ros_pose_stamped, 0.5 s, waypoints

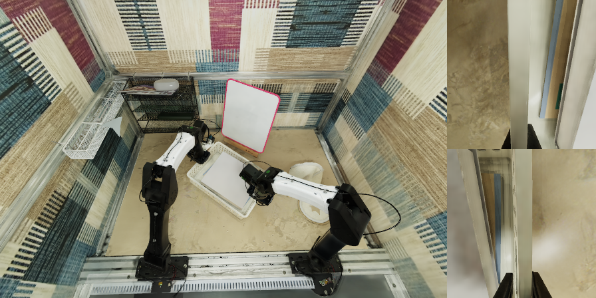R 254 -104 73, 22 -6 -97, -59 -81 -9, 20. L 433 162 109, 13 -8 -99, -59 -81 -1, 9. Camera -111 59 880, 63 -1 -78, -3 -100 -1
right_pose: {position: {x: 0.2541, y: -0.1037, z: 0.0728}, orientation: {x: -0.943, y: 0.312, z: -0.115, w: 0.008}}
right_gripper: {position: 0.0198}
left_pose: {position: {x: 0.4326, y: 0.1618, z: 0.1091}, orientation: {x: 0.947, y: -0.312, z: 0.076, w: 0.019}}
left_gripper: {position: 0.0085}

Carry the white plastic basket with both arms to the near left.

right_pose: {position: {x: 0.2521, y: -0.1018, z: 0.0711}, orientation: {x: -0.943, y: 0.313, z: -0.110, w: 0.017}}
right_gripper: {position: 0.0000}
left_pose: {position: {x: 0.4321, y: 0.1620, z: 0.1083}, orientation: {x: 0.947, y: -0.310, z: 0.075, w: 0.022}}
left_gripper: {position: 0.0000}
